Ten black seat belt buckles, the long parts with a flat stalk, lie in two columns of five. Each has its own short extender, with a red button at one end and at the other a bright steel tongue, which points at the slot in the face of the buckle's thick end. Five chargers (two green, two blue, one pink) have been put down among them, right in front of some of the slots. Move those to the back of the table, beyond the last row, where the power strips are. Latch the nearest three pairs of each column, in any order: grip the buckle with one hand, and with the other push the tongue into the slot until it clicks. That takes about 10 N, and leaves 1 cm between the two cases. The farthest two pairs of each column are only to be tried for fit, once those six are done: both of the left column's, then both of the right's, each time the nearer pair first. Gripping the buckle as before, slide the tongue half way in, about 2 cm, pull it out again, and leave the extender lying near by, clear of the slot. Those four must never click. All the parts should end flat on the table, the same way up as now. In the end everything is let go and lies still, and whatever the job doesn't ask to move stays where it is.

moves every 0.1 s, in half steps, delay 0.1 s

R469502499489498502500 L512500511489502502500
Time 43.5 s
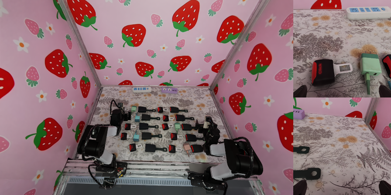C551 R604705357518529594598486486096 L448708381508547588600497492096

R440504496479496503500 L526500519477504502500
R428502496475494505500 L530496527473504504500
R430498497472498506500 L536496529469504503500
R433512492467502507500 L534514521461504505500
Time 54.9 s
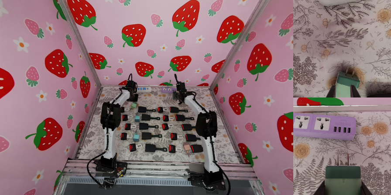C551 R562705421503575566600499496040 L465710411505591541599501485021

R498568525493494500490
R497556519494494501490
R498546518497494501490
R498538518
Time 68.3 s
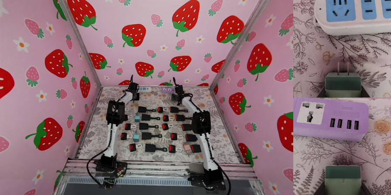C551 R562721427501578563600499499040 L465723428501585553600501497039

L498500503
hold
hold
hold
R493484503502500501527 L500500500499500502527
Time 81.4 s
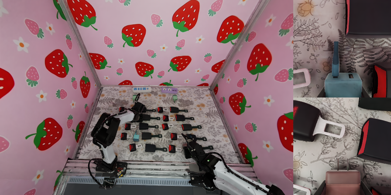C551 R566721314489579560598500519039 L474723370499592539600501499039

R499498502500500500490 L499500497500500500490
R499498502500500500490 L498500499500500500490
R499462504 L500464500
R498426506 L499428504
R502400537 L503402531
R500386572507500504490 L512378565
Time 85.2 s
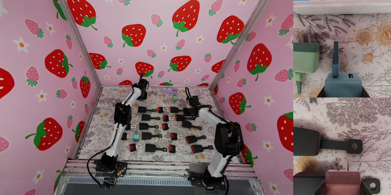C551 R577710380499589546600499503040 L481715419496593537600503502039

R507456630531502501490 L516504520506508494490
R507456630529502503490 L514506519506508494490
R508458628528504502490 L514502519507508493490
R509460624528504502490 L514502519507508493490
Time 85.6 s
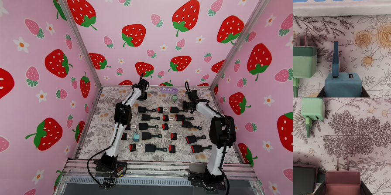C551 R578709398500585553600500501040 L482717420497592539600502501039

R509466619526504501490 L513502516506508494490
R511470618524504499490 L514500514506508494490
R511472613523504501490 L514500514506508494490
R513490600522504500490 L514502512503508495490
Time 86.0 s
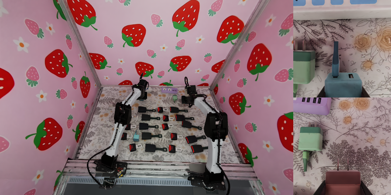C551 R578709411500582557600500500040 L482718421498592540600501501039

R512504580517502499490 L514500512503508495490
R511510567514502500490 L513498513505508496490
R508506560514502500490 L513498513505506496490
R507492555517500499490 L513496513505506496490
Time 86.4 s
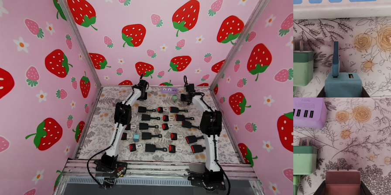C551 R579715420501582557600500499040 L482718421499592539600501500039

R506484552519500501490 L511498512503506495490
R507480550520500499490 L511498512503506495490
R507478550522500500490 L513498513503506495490
R505482547519500501490 L513494513505504496490
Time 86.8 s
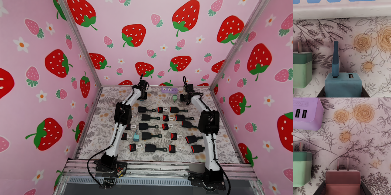C551 R580719422501583556600500498040 L482720422499592539600501499039

R504482548519500501490 L511490512505504496490
R504480551522500500490 L509486511505504496490
R505478547522500500490 L508486510505504496490
R506474542520500499490 L508488510504502498490
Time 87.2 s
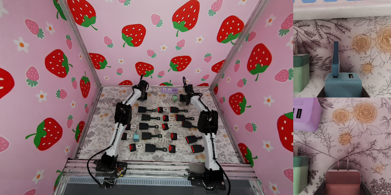C551 R580721424501583556600500498040 L482720422500592539600500498039

R506470542522500500490 L506488509
R506470542522500500490 L506490506
R506470542522500500490 L503496499
R504470541520500499490
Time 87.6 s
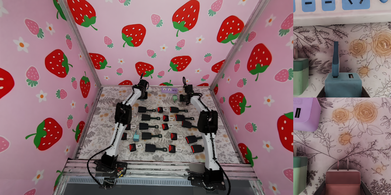C551 R580721424501583556600500498040 L483719424501591541600499498039

R503470538519500501490
R502472530516500501490
R501478520512500501490
R499484512507500500490
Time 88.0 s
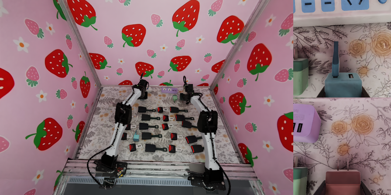C551 R581719428501579561600501498040 L483719424502591541600499498039

R498490506
R498492503
R499496502
hold
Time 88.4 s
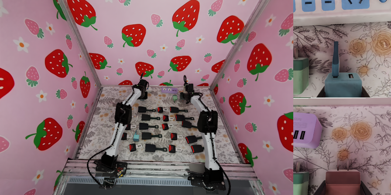C551 R581717429501577564600501498040 L483719423501591541600499498039

R499504497
R499508494
R499508494
R499508494
R499508494
R499508494
R499508494
R501508496
R501508496
R501506496
R501506496
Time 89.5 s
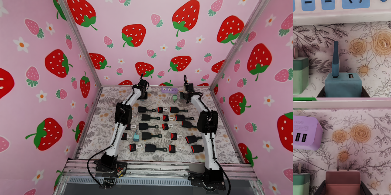C551 R581717429501577564600501498040 L483719423501591541600499498039

R501506496
R501504498
R501502498
hold
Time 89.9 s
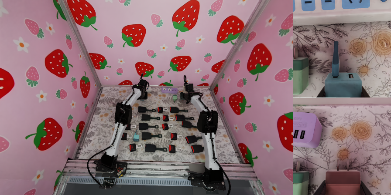C551 R581718429501578563600501498040 L483719423501591541600499498039

hold
R498502499 L501506498
R498506499 L501512496
R498508496 L501518496
R499500502 L500520493
R499494504507500500490 L501512496
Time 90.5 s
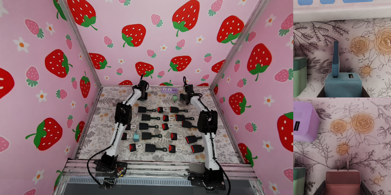C551 R581721427501579561600500498040 L483722423501592539600500498039

R499492502507500500490 L501506498
R498492499 L500500500507500497490
R499494494
R499494494
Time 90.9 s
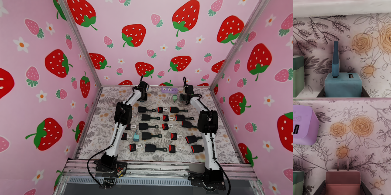C551 R581721428502577564600500497040 L483723422501592540600500498039

R497494493
R498494492
R498494492
R498494492
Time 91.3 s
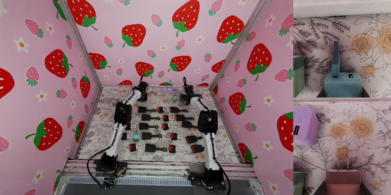C551 R581721429502576565600500497040 L483723422501592540600500498039

R498494492
R497496493
R499496494
R498496496
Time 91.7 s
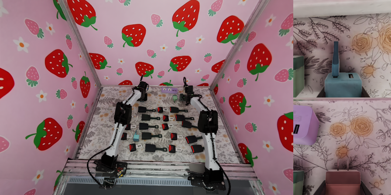C551 R581721428502577564600500497040 L483723422501592540600500498039

R498496496
R498496499
R497494501
R499494502
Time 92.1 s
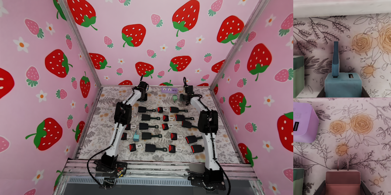C551 R581721427502578563600500497040 L483723422501592540600500498039

R498494503
R498494503
R498494503
R498494503
R498496503
R499496504
R499496504
R499496504
R499496504
R499496504
R499494504
R500496500500500500526 L503500499503500499527
R502498497498500499527 L502500501501500498527
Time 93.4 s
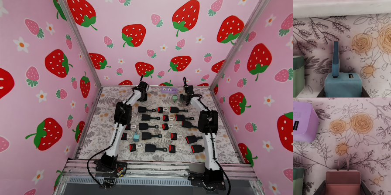C551 R581721427502578563600500497043 L483723422501591541600499498043

R501456496500500500518 L502456494500500500518
R499412497 L502414487
R498378477 L499382461
R497354457509500501500 L498366438
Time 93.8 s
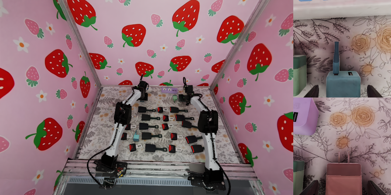C551 R581720425502581559600500498065 L483720422502591541600499498064

R499386432502512501500 L494400407
R503436423493526500500 L494430397502500501500
R508492438487530501500 L495462417
R511532433477538502500 L497478433507498500500
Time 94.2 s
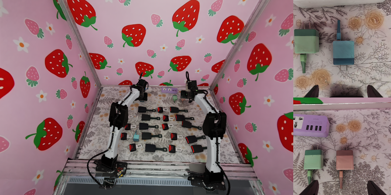C551 R579699416503579561600500494065 L482707409502592539600500496064

R517538427472546503500 L497482440511496498500
R521524422473552504500 L494480429511496498500
R519506424475556505500 L497470428514496497500
R518498426477558506500 L501460438518496495500
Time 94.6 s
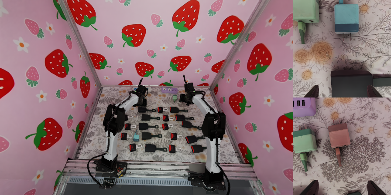C551 R579706404513588546596500473065 L480710393501593538600501495064

R520496427478560507500 L499464440517496497500
R519492431479560510500 L497472440514496497500
R520494434479560510500 L495478439513496499500
R522494435479558513500 L494482436511496498500
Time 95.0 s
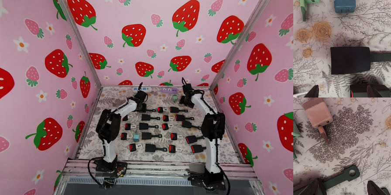C551 R579706395518593532588500452065 L480708383502591541600501494064

R522500435478558512500 L494482433511496498500
R519510431476558515500 L493480435511496498500
R514510432476558518500 L493480435510496499500
R512514431478558519500 L493482435510496499500
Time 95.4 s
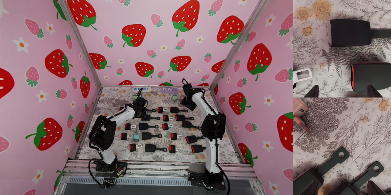C551 R580705385517597517571500429065 L479708369503590544600500493064

R512512431478558522500 L493486435510496499500
R512510431480558523500 L489490433508494498500
R510506427482558524500 L489490433507494500500
R509502429486558524500 L489490433507494500487
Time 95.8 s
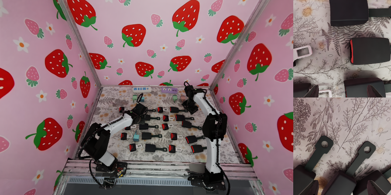C551 R581707378511599505553499415065 L478708359503589546600500492065

R507500432488558526500 L488490432507494500487
R503502437489556527500 L484494430507494500493
R502506443493556529500 L482496430506492502500
R501512448496556528500 L481500427505492503500
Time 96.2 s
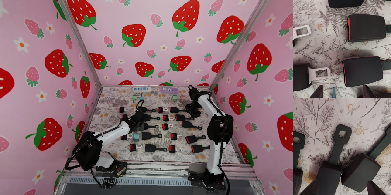C551 R581707367499600497529498404065 L478708348505587548600499490052

R499514454497554527500 L479502431504492505500
R499510473499542519500 L478504450501492506500
R499512483502538518500 L474508459501490506500
R502516487502534518500 L477512466501490506500
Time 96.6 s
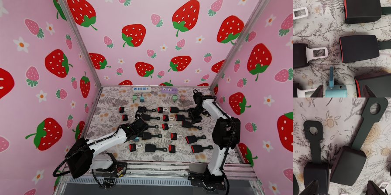C551 R581709359486599497507498400065 L478708338506586550599499490052

R504518483501532517500 L477516463501492506500
R505514489500528514500 L479512469501494506500
R503510492501526513500 L479508477504494505500
R503510492502524511500 L482508481504494505500
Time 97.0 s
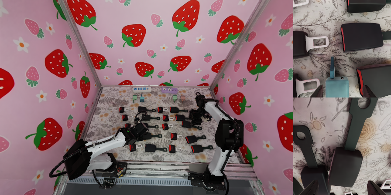C551 R581711357478598500492498400065 L477711333506586550600499490052

R505510489502524511500 L482510483504494505500
R505510489502524511500 L484508487502494504500
R506510492501524510500 L486506488503494502500
R504508493501520510500 L488502492504494501500
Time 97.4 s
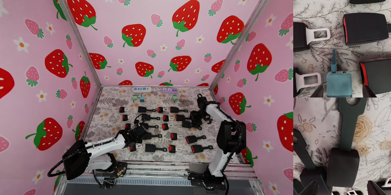C551 R581712355474597503484499401065 L476713330504586550600501490052

R505506496500514507500 L489500495504494501500
R505504496499510504500 L491496499505494503500
R505504496499508502500 L492494502505496503500
R506504494497506501500 L490494501503496502500
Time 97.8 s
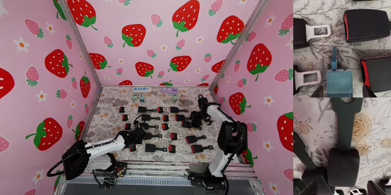C551 R580712355472596506479499402065 L476714329505586551600500491052

R507504493 L490496501503496502500
R507504493 L490496501
R504504493 L491498499
R502502494 L492502497
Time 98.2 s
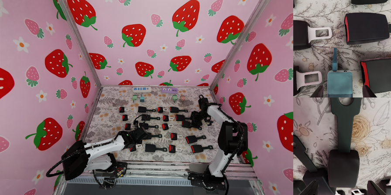C551 R581713355471596506476499403065 L476713330504585553600500493052

L493502496
L496502495
L498502496
hold
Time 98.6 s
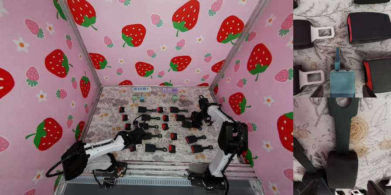C551 R581713355471596506476499403065 L475713330503585552600501493052

hold
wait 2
L503514499
L506528499499498502500
L507526500
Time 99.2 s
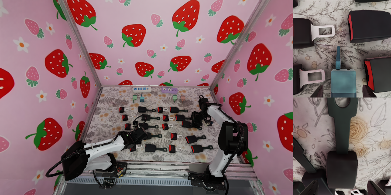C551 R581713355471596505476498403065 L474714329502585552600502493052

L509528504
L509522508
L509522508
L509520508
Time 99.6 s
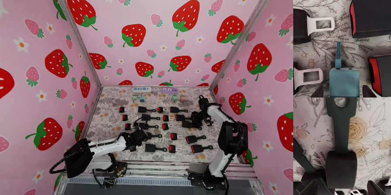C551 R581713354471596505476498403065 L474719328500586551600503493052

L509514508
L509514508
L509514508
L507518507
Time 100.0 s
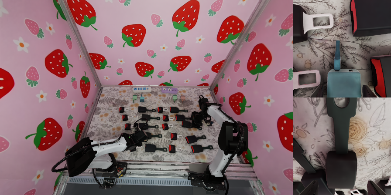C551 R581713354471596505476498403065 L474721328501586551600503493052

L507514507
L507508507
L507504507
L507502507
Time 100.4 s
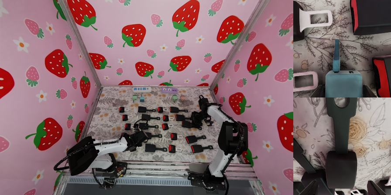C551 R581713354471596505476498403065 L475723328501586551600503493052

L506502506
L504502505
hold
hold
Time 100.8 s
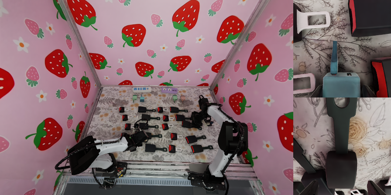C551 R581713354471596505476498403065 L475723329502586552600502493052

hold
hold
hold
L500500500500500500476
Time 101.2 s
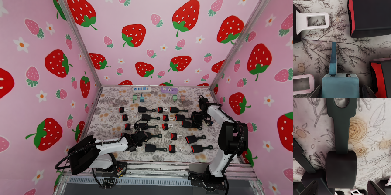C551 R581713354471596505476498403065 L475723329502586552600502493052

L500500500500500500476
L500500500500500500487
L500500500498500499490
L500500500498500499490
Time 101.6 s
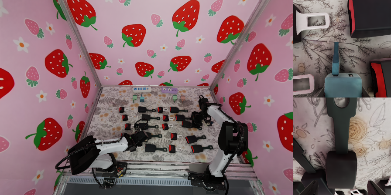C551 R581713354471596505476498403065 L475723329502585552600502493039

L501500498500500500490
L500464500
L499428504
L501386513
L507358519
L503400538
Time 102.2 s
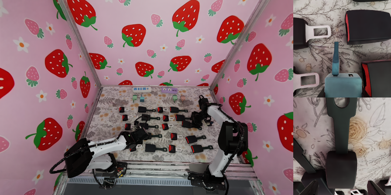C551 R581713354471596505476498403065 L477712331503584553600500494039

L499450552493502507490
L501492560491504511490
L515504568492508509490
L532496579497510501490
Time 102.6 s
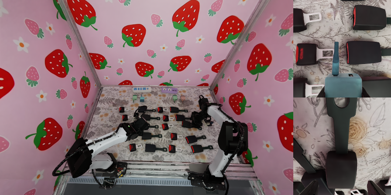C551 R581713354471596505476498403065 L477704340498585552600503499039

L539488589502510494490
L542486595504508493490
L544486597504508493490
L543486594506508492490
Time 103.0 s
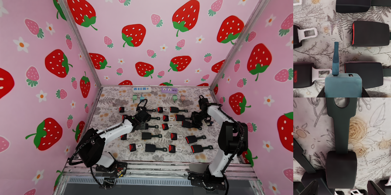C551 R581713354471596505476498403065 L480706354496587550600505499039

L540488594506508492490
L539488596506508492490
L538488595504508493490
L539490596504506493490
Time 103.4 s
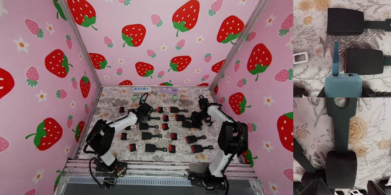C551 R581713354471596505476498403065 L483707366497587550600504499039

L538490595504506493490
L534492593503506495490
L534492593503506495490
L532494593503506495490
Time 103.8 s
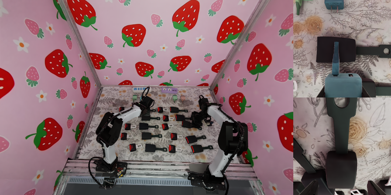C551 R581713354471596505476498403065 L488708380498586551600503499039

L529496587502506497490
L525500584
L525500584
L525500582
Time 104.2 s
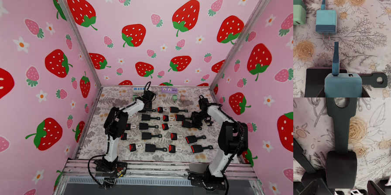C551 R581713354471596505476498403065 L493709397498585552600502499039

L525506582
L522512579497504501490
L521514577
L517532562494504501490
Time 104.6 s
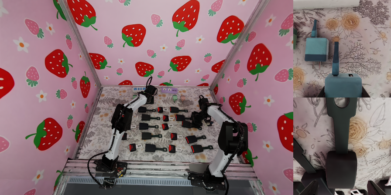C551 R581713354471596505476498403065 L496710409499585553600502500039

L512542544494506501490
L506544531494506501490
L507540526496506499490
L508526524497506498490
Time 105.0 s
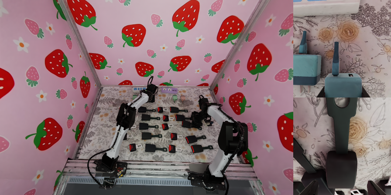C551 R581713355471596505476498403065 L498717416497586552600503500039

L508516524501504496490
L507512522
L507512519
L508512520502504497490
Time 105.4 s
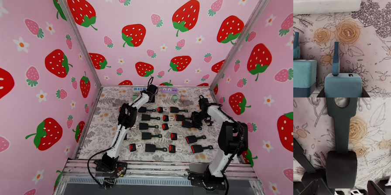C551 R581713355471596505476498403065 L498721418497586551600503500039

L508514520502504497490
L507512522502504497490
L507508522502504497490
L506502521503504495490
